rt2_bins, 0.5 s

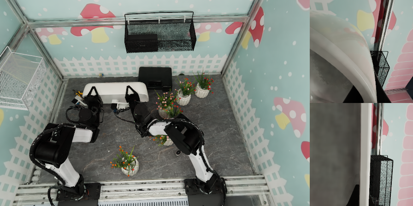R 449 61 237, 93 32 18, -20 3 98, 5. L 454 240 234, 98 7 20, -21 3 98, 5. Camera -133 -45 957, 56 -3 -83, -4 -100 1

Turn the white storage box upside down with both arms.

0 124 128 121 129 127 128 255 124 128 121 128 128 128 255
